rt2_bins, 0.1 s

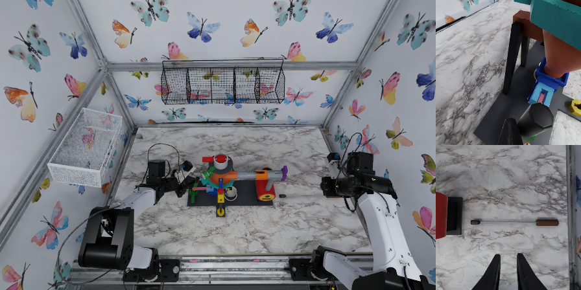R 246 -347 191, 48 0 -88, 1 -100 0, 22. L 318 162 110, 42 -75 -51, -86 -50 2, 0. Camera -114 60 881, 63 0 -77, -1 -100 0

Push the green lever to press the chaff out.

0 128 128 128 128 128 128 194 128 126 128 128 128 127 255
